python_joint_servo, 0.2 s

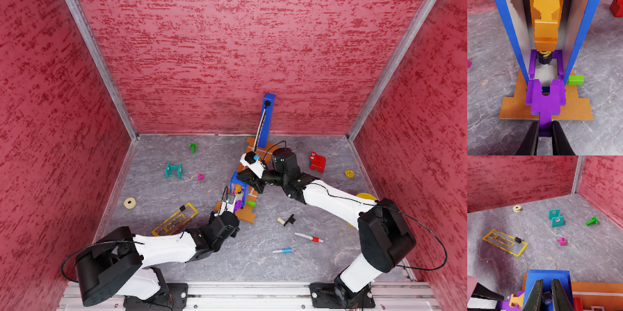R joints 32 95 62 5 -35 -16, 347 27 204, 31 87 -39, 94 -34 1, 8. L joints -57 78 28 12 -29 -22, 257 64 92, 79 -30 -54, -36 -93 1, 13. Camera -127 61 893, 64 -1 -77, 0 -100 1
right.servo_j([0.564, 1.658, 1.089, 0.090, -0.609, -0.284])
right.gripper.move(0.008)
left.servo_j([-0.989, 1.369, 0.488, 0.215, -0.513, -0.383])
left.gripper.move(0.013)

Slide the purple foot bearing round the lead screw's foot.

right.servo_j([0.563, 1.654, 1.101, 0.074, -0.613, -0.285])
right.gripper.move(0.000)
left.servo_j([-0.970, 1.396, 0.503, 0.229, -0.497, -0.370])
left.gripper.move(0.000)
